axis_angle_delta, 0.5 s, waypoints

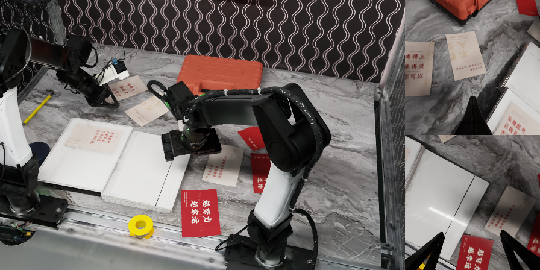R 205 -60 93, 33 23 -92, 48 -87 -5, 93. L 362 205 76, 30 -52 -80, -76 -64 13, 0. Camera -569 -286 938, 70 17 -70, 23 -97 0

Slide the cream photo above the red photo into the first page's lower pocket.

right position: 0.4 -4.0 -1.1; rotation: 0.08 -0.19 -0.98 15.2; gripper: 9.3
left position: 5.3 -4.1 -1.7; rotation: 0.85 -0.07 0.51 9.3
